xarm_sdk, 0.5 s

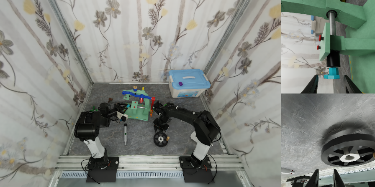R 184 -65 65, -33 24 -91, -61 -79 1, 23. L 372 176 114, 54 -82 -17, -23 5 -97, 41. Camera -126 60 897, 63 0 -78, 0 -100 0
right.set_servo_cartesian([184.2, -65.0, 65.1, 179.6, 24.2, -37.6])
right.set_gripper_position(207)
left.set_servo_cartesian([372.4, 175.8, 114.0, -100.1, -9.3, -145.1])
left.set_gripper_position(364)

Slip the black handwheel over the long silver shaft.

right.set_servo_cartesian([179.1, -56.7, 42.1, 180.1, 24.2, -35.4])
right.set_gripper_position(204)
left.set_servo_cartesian([390.0, 165.2, 110.2, -99.1, -8.9, -143.3])
